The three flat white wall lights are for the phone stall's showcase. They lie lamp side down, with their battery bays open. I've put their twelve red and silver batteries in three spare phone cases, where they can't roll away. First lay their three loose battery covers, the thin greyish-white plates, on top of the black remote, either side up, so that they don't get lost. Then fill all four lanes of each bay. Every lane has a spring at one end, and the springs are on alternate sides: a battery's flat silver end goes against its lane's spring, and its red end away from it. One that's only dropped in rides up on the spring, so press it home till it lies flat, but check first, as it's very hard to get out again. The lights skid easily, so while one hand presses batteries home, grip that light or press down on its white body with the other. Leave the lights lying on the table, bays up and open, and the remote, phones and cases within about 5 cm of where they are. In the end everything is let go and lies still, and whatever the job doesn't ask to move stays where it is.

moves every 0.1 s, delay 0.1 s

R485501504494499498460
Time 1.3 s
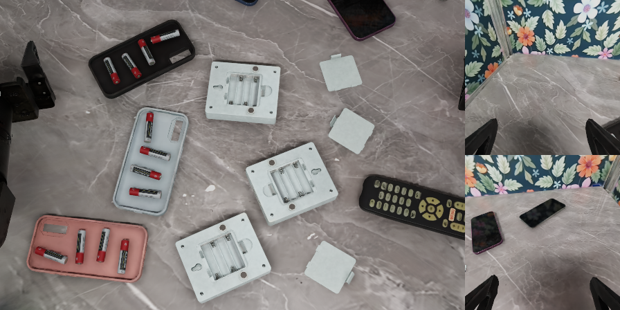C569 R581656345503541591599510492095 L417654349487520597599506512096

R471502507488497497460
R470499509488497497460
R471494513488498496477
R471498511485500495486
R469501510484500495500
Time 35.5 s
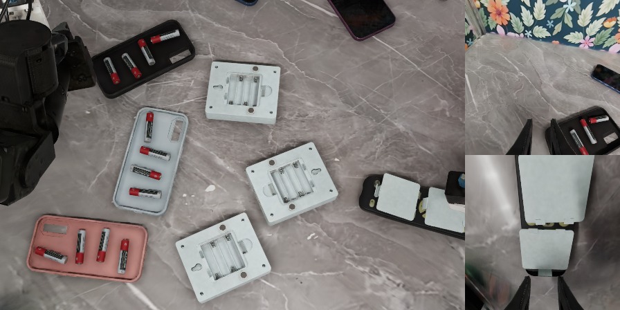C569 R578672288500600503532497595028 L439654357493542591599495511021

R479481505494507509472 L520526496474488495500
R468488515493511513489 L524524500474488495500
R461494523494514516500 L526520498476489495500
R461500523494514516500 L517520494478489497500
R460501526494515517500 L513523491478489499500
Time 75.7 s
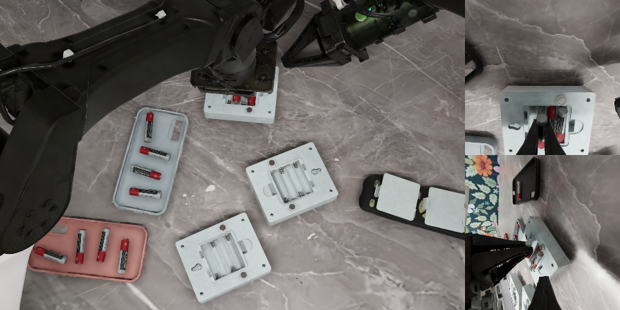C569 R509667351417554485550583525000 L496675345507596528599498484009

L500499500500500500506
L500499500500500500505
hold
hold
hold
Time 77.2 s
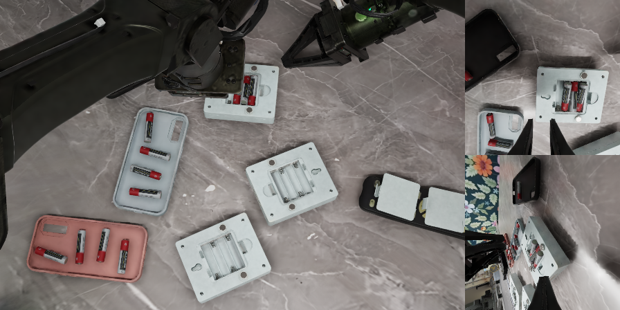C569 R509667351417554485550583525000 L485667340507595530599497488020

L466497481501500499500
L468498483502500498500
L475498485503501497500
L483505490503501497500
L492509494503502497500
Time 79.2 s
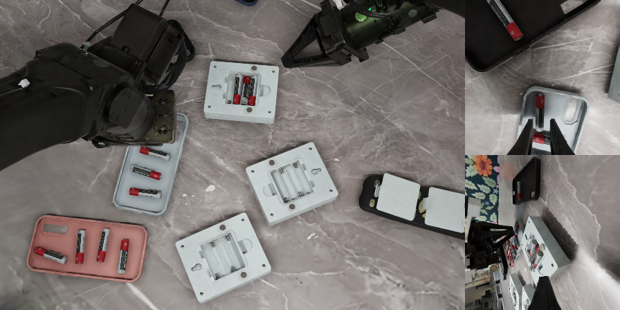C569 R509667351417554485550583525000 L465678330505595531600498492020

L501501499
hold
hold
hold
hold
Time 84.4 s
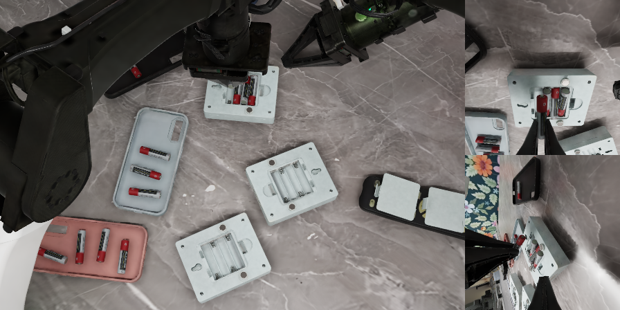C569 R509667351417554485550583525000 L494671342507600505599494485009

hold
L499504499499500501500
L498507498
L498509497498500502500
L497510496
L497512496497500502500
L497513496497500502500
L497512496497500502500
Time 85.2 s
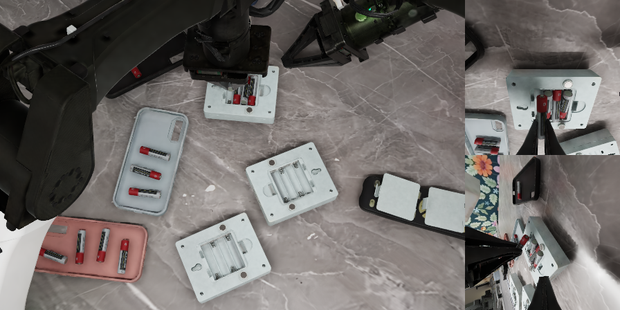C569 R509667351417554485550583525000 L494673342506600504599495485009

L497510496498500502500
L498507497
L498506497
L498506497
L498506497
L498506497
L498506497
L498505497
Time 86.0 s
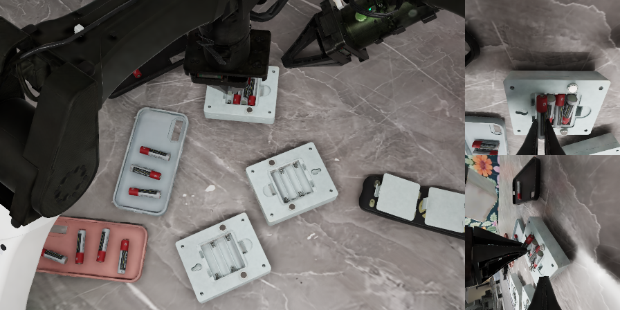C569 R509667351417554485550583525000 L494675341505600502599496485009

L498504498
L498503498
hold
hold
hold
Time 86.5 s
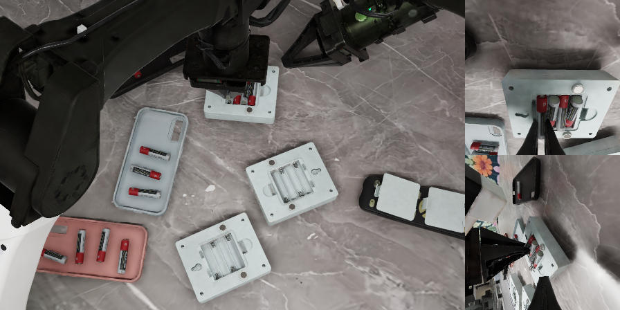C569 R509667351417554485550583525000 L493676340504600501599496485009

hold
hold
L500499501500500500506
L500499501500500500506
L500499501500500500505
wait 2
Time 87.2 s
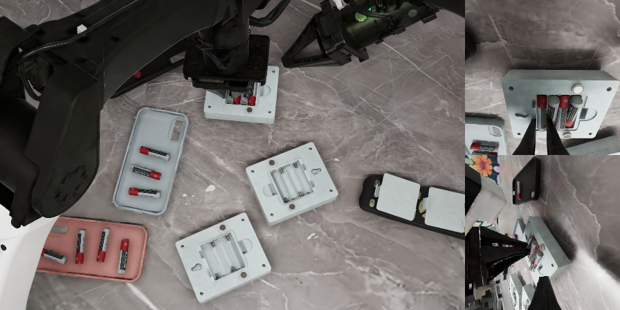C569 R509667351417554485550583525000 L493676340504600501599496485014

hold
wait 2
L501488502502500499500
L502480504504500497500
L502480503504500497500
L502478503505501496500
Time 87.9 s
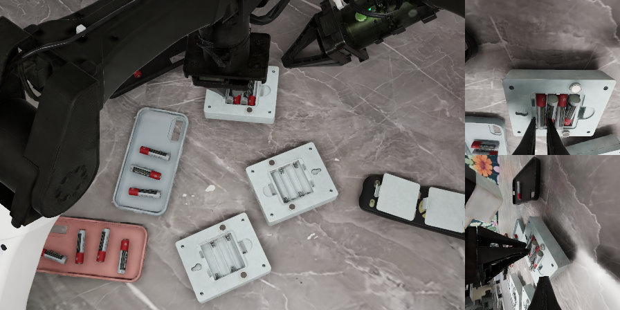C569 R509667351417554485550583525000 L494676341504600501599496485014

L503475504507502496500
L503474503513506494500
L503475503518509492500
L503477503523512492500
L507479509526514491500
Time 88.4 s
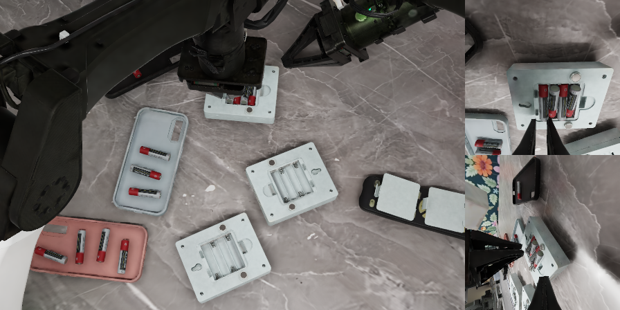C569 R509667351417554485550583525000 L492674339506600507598495481014

L510481514528515491500
L510482516529515492500
L510483516526512493493
L510483516523510494493
R496500500 L510485517517507495500
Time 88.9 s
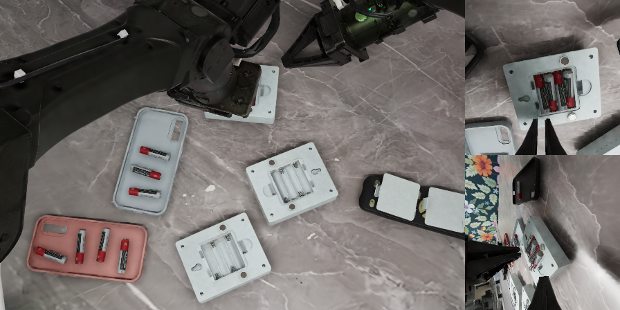C569 R509667351417554485550583525000 L493673338514595526593496464007

R493500500502500500500 L508488514512504496500
R491501500 L506489511509503496500
R488502499 L504493508507502497500
R488501499503500501500 L503495505505502498500
R488501500503500501500 L502497505504501498500
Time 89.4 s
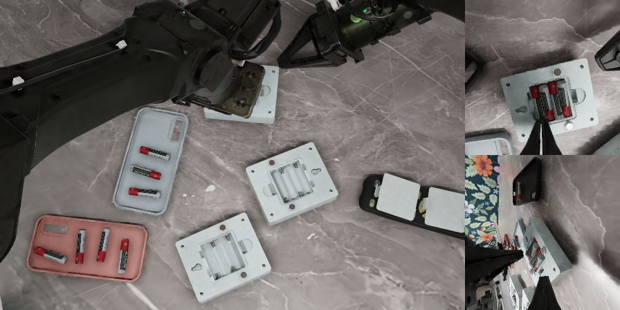C569 R507668350417554485549583525000 L494673340517593533592498460005

R491500501503500501500 L502497504504501498500
R493498502503500501500 L502497504504501498500
R495498502 L502497504504501499500
R496498501 L502497504504501499500
R497498500 L502497504504501499500
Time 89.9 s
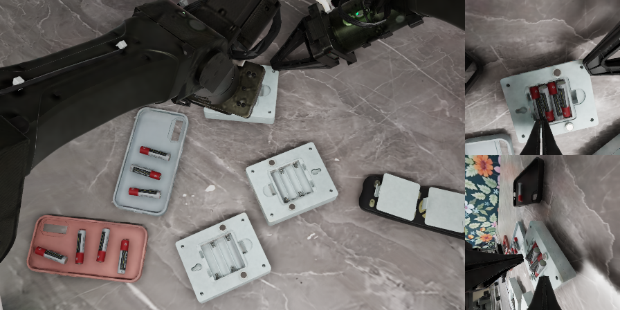C569 R505668350417553486549583526000 L494673340517593533592498460005

R497498500 L502497503503501499500
R497498500 L502496502
R498497500 L502495502
R499497500 L501496501
R500498501 L500496501
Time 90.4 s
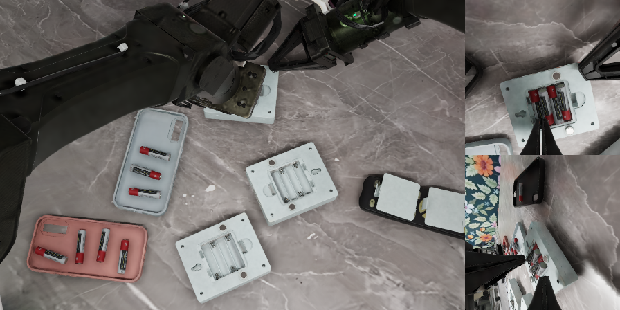C569 R505669350417553486549583527000 L495673341517592535591498459005

R500497501 L500496500
R500496501 L500496501
R500497501 L500496501
R500497501 L500496501
R500497501 L500496500
R500497501 L500497500
R500498501
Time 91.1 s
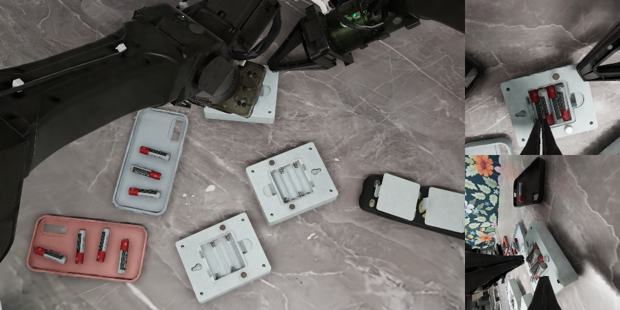C569 R504668350416553486549583527000 L495673341518592535591498459005

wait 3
R501506500499500499500
R502511499497501499500
R502515498496501498500
R502520497495500498500
R504523497495501497500
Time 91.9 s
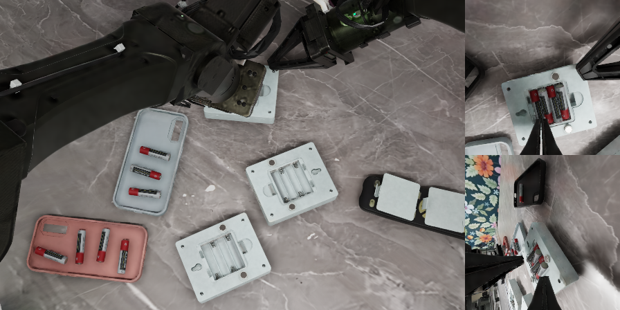C569 R505668350417554487549583527000 L495672341518592536591498459005

R505525496495501496500
R506527496495501496500
R506529494494501496500
R506530494494501496500
R506531493493501495500
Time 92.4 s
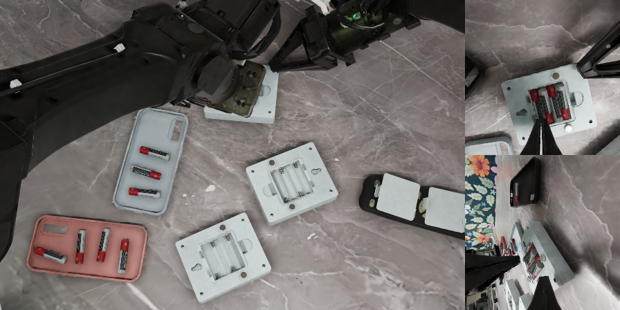C569 R505670350418555487551582527000 L495672341518592535591498459005

R506530494493501496500
R505529494493501496500
R505527494493500497500
R505525494494500497500
R504524494494500498500
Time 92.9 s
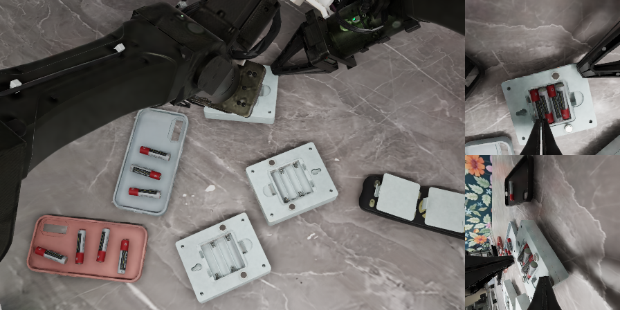C569 R506672350419557487553581526000 L495672341518592535591498459005

R504523494494500498500
R504523494494500498500
R504522495494500498500
R505522495495500497500
R506521496496501495500
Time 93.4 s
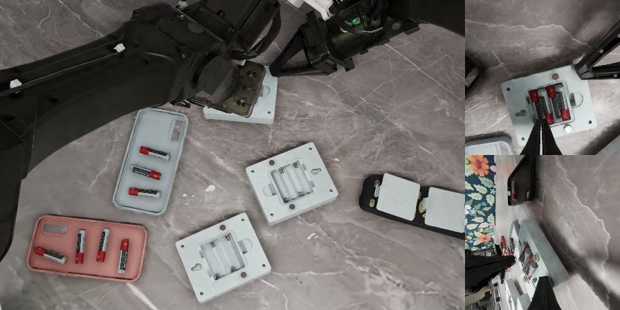C569 R505672350417553485549584524000 L495672341518592535591498459004

R506521496497501493500
R506521496498501493500
R506521496498501493500
R506521496498501493500 L499510499498500501500
R506522496498501493500 L498520497496500503500
R506522496498501493500 L492532489492500506500
R506522496498501493500 L487542482487500509500
R506521496498501493500 L482547476485500510500
R506521496498501493500 L479550470483500512500
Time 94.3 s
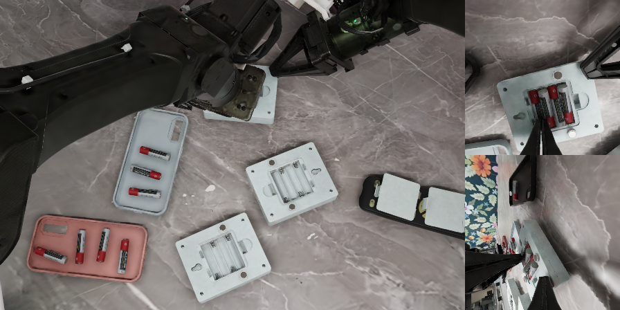C569 R505672350416553485549584524000 L494675340516593533591499459004

R506522496498501493500 L479550469483500512500
R506522496498501493500 L479548469483500511500
R506522496498501493500 L485535478488500508500
R506522496498501493500 L491522486493500504500
R506522496498501493500 L497509494497500501500
R506522496498501493500 L502497501501500499500
R506522496498501493500 L504484503504500496500
R506522496498501493500 L505470505507500494500
R506521496498501493500 L507471513506500494500
R506522496497501493500 L509478519505500496500
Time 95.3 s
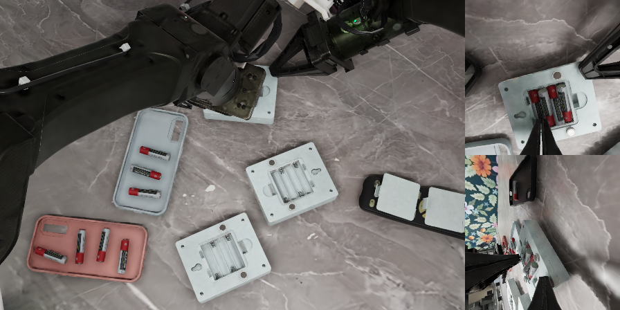C569 R505672350416552485549584524000 L495673341517592535591499459004

R506522496497501493500 L510490521502500498500
R506522496497501493500 L507500519
R506521496498501493500 L502510513
R506521496498501493500 L498518505496500503500
R506521496498501493500 L497519501496500503500
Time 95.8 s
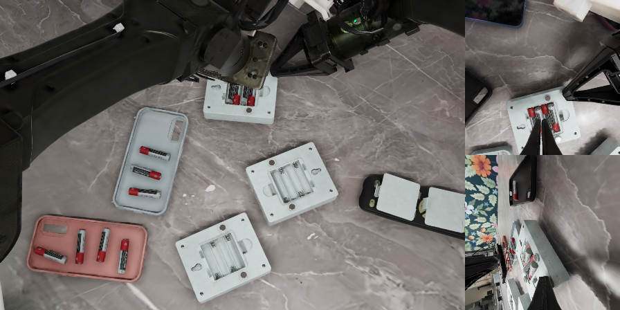C569 R505672350416552485549584524000 L499665348521589540591497459004

R506521496497501493500 L498519500496501502500
R506521496497501493500 L498519500496501502500
R506522496497501493500 L498521500496500503500
R506521496498501493500 L498519500496500502500
R506521496498501493500 L498516500497500502500
